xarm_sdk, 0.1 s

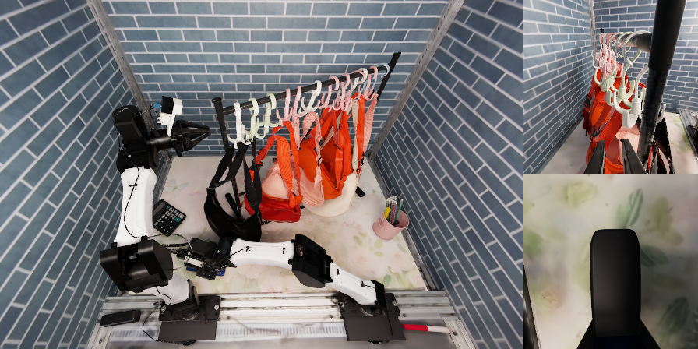R 132 276 36, 11 44 -89, 98 -20 2, 26. L 369 221 487, 30 -95 0, -95 -30 1, 17. Camera -124 72 881, 64 -2 -77, -2 -100 1
right.set_servo_cartesian([132.4, 276.4, 35.7, 178.9, -26.9, 79.0])
right.set_gripper_position(239)
left.set_servo_cartesian([368.5, 220.9, 487.2, 108.0, -89.4, -0.7])
left.set_gripper_position(150)

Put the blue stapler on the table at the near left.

right.set_servo_cartesian([130.6, 283.6, 29.9, 179.7, -28.3, 79.1])
right.set_gripper_position(0)
left.set_servo_cartesian([368.3, 220.9, 487.4, 109.1, -89.4, -1.8])
left.set_gripper_position(154)
